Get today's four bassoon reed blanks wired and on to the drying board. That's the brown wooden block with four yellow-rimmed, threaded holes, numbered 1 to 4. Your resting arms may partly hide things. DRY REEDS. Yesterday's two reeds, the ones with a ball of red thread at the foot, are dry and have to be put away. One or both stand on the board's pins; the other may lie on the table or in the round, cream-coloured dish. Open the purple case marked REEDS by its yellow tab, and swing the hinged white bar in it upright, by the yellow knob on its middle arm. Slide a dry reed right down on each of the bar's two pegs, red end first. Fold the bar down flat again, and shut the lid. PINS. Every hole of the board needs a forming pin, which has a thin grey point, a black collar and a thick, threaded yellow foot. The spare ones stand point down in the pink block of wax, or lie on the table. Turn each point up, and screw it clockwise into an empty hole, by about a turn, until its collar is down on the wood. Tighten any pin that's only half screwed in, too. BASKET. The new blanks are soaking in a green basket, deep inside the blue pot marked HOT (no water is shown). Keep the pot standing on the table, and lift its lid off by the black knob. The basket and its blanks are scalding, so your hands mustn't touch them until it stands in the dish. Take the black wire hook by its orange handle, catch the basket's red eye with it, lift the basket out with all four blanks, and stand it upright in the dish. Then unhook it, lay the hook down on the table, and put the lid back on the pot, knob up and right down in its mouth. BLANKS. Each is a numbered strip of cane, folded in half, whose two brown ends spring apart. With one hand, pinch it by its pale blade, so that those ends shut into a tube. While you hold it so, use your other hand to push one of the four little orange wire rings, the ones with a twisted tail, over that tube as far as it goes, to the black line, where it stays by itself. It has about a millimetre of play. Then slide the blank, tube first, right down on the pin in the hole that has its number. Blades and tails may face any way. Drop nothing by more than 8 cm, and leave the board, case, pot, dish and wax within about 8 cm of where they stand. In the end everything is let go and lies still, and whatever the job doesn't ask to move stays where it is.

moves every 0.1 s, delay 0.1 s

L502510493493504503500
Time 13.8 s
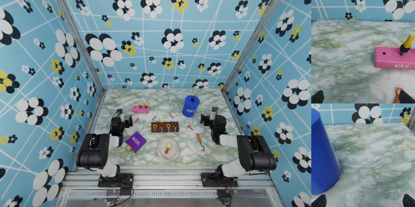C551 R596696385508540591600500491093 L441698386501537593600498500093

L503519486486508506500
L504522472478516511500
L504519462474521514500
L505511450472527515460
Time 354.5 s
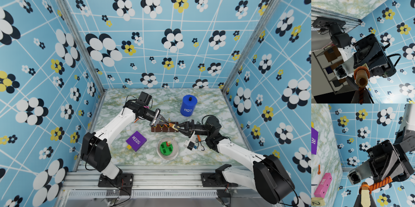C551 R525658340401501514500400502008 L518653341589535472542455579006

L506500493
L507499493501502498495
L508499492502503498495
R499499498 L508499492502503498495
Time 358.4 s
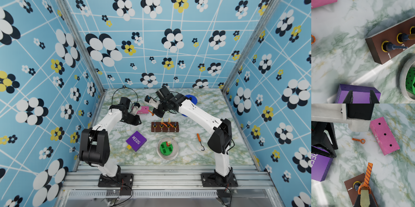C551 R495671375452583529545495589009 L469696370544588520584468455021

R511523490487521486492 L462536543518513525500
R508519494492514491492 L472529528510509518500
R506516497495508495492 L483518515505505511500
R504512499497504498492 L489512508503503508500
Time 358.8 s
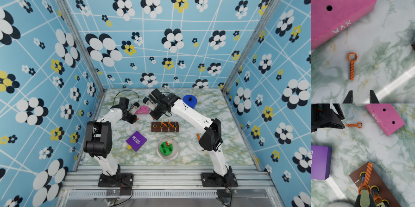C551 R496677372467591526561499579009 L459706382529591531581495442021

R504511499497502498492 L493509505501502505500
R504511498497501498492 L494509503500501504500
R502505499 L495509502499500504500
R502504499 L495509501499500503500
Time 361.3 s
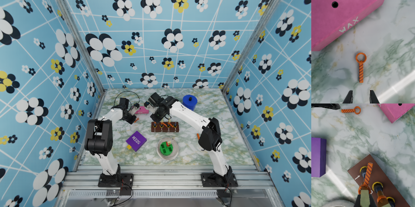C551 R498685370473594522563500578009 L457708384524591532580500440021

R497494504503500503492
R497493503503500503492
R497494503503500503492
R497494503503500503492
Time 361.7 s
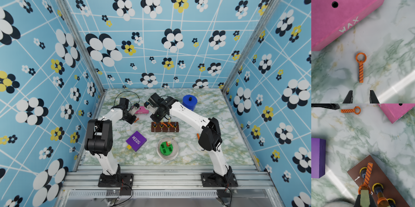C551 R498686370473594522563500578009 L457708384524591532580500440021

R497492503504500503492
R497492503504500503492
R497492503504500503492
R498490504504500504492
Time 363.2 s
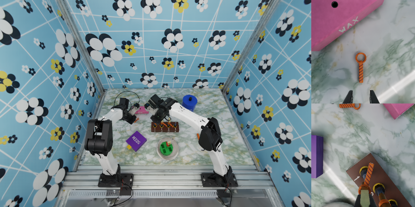C551 R498688370474594520563501578009 L457708384524591532580500440021

R501478500
R499477502
R498478503501500501492
R496481504502500502492
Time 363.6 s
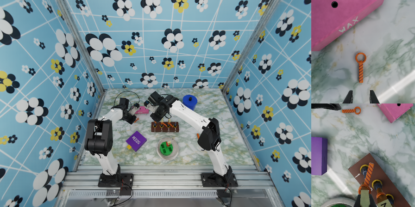C551 R498682370473594521563500578009 L457708384524591532580500440021

R496485504503500502492
R496492504503500502492
R496498504
R498502503
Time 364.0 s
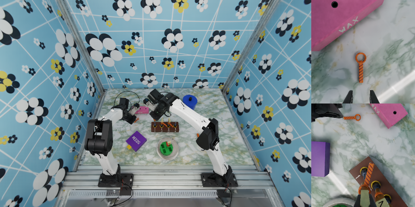C551 R497679371472593522563500578009 L457708384524591532580500440021

R499504503501500500492
R499502503
R498498503
R498497503
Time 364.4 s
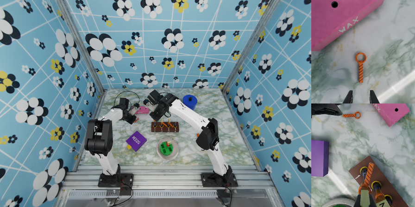C551 R497681371473594522563500578009 L457708384524591532580500440021

R498496503
R498496503
R498496503
R498496503
R499497503
R498497503
R499497502
R499498501
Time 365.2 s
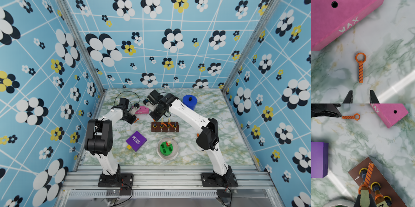C551 R497680372472593523563500577009 L457708384524591532580500440021

R500498500
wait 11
R501500499501500501492
R501501499
R501501499
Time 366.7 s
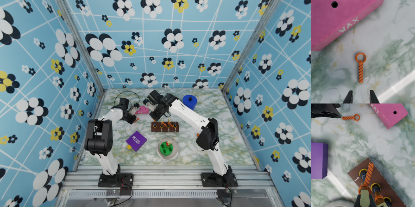C551 R497682372473593523563500577009 L457708384524591532580500440021

R499496501502500503492
R498494501502500503492
R499494501502500503492
R498495501502500503492
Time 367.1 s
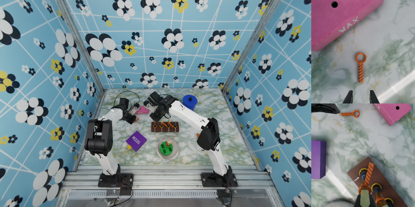C551 R497684371473594523563500577009 L457708384524591532580500440021

R499496500
R498495500
R498495500
R499495500
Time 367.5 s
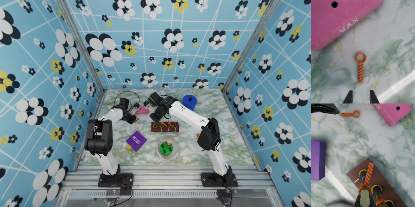C551 R497685372472593523563500577009 L457708384524591532580500440021

R499496500
R499495500
R499495499
R500496499
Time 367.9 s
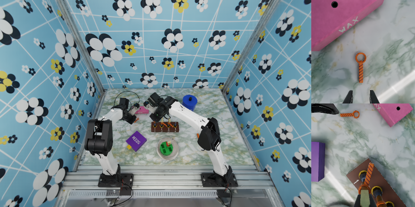C551 R497686372472593523563500577009 L457708384524591532580500440021

R500497499
R499497500
R499497500
R499499499
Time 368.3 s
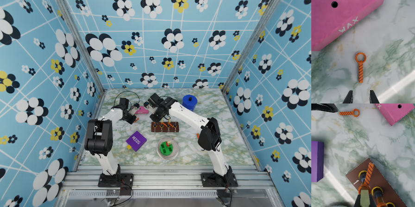C551 R497687372472593523563500577009 L457708384524591532580500440021

R499499500
R499500500
R499500500
R498501500
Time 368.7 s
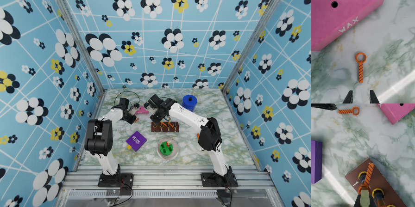C551 R497690371472593523563500577009 L457708384524591532580500440021

R498500500
R499500500
R499501500
R499502499
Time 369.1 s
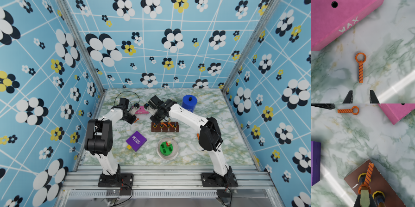C551 R497691372471593524563500577009 L457708384524591532580500440021

R499503499
R499504499
R500505499
R500505499
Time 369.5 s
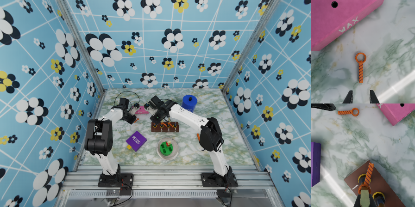C551 R497691372471592525563500577009 L457708384524591532580500440021

R500505499
R500505499
R500505499
R500505499
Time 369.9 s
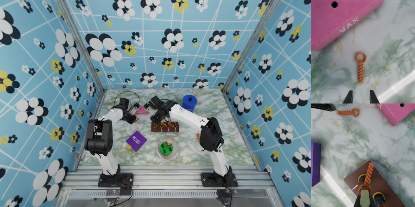C551 R497691372470592525563499577009 L457708384524591532580500440021

R500505499
R500505499
R500500500500500500492
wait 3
R500500500500500500517
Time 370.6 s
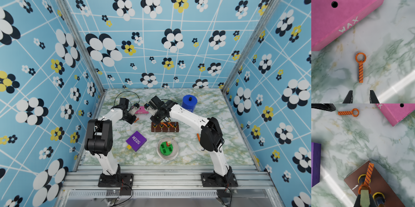C551 R497691372470592525563499577009 L457708384524591532580500440021

R500500499500500500517
R502498498499500499514
R503494498
R506487495
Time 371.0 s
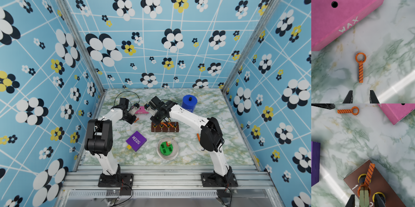C551 R497692372471592525563500577024 L457708384524591532580500440021

R509480492499499499500
R512469488500496499500
R515457485501493500500
R520452479503482500500
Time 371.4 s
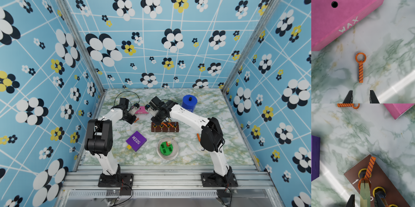C551 R499691369473594522562499578024 L457708384524591532580500440021

R525452474505473500500
R537469462504461499500
R546488451502452496500
R546509443499448497500
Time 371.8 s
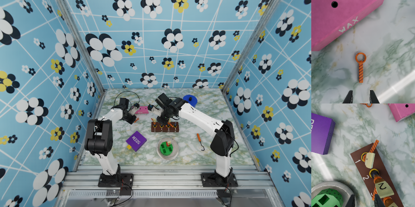C551 R508680362468593519541495591024 L457708384524591532580500440021

R539519440498447500500
R527525443497452504500
R516524449498458508500
R506516464499470509500
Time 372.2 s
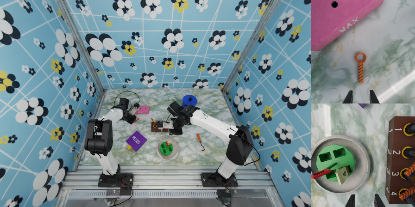C551 R523689344468595499496500600024 L457708384524591532580500440021

R502510475499480508500
R497499488500488507500
R496494493499493506500
R496492496499496504500
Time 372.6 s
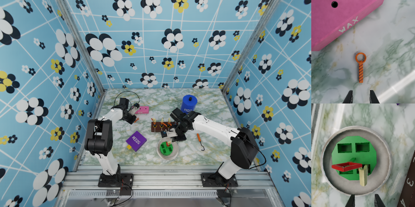C551 R525695337466593491476500597024 L457708384524591532580500440021

R498492495498497503500
R499492495498498503500
R499492495498499503500
R498492496
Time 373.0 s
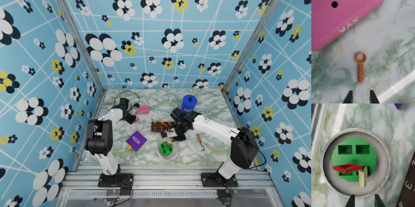C551 R524694337464593491474500597024 L457708384524591532580500440021

R499494497
R500496498
hold
hold
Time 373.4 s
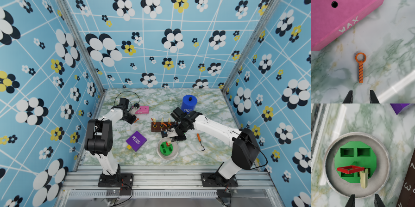C551 R524693336462592490474500596024 L457708384524591532580500440021

hold
hold
hold
hold
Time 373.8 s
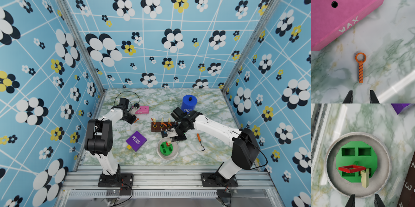C551 R524692336462592489474500596024 L457708384524592532580500440021

hold
R498502502 L501501502
R497504503502500500500 L501502504501499500500
R494509504 L502507506
R492515504 L503510508
R492520503 L504514510
R492526501 L505515510502498500500
R493531498499501497500 L505515510
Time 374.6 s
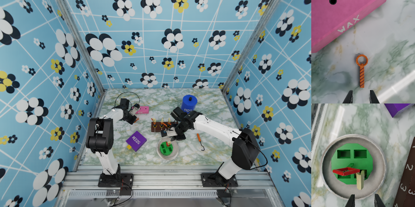C551 R522693338460591492474497596024 L457712385524592531580499440021

R493533497499501497500 L505514509
R494531497499501496500 L506512509
R495528497499501496500 L506511508502500501500
R497525498499501496500 L505508506
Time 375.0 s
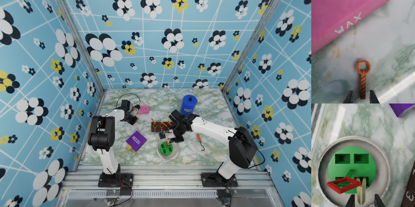C551 R520698337460591491473498596024 L458717386525592532581499441021

R500523497498501496500 L504506504
R501520498499501496500 L503503504
R502518498499501496500 L502502503
R502517497499501496500 L502501503
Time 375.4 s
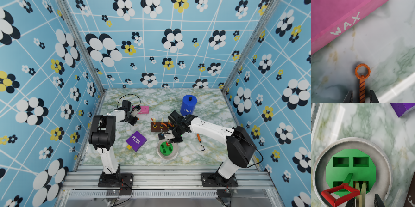C551 R520700337460591491473498596024 L458718387525591532581499441021

R502517497498501495500 L502501503
R502517497498501496500 L502501503
R502514498499501496500 L502501503
R502509499500501497476 L502501502500500501478
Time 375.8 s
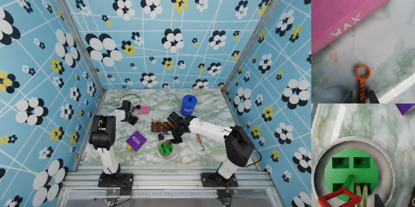C551 R520702336462592490474500597024 L459718387525591532581499441021

R500503501501500499476 L501501502500499501478
R500501501500500500491 L500500502500499501493
R501501499499500500492 L500500501500500501495
R501501499499500500492 L499500501500500500495
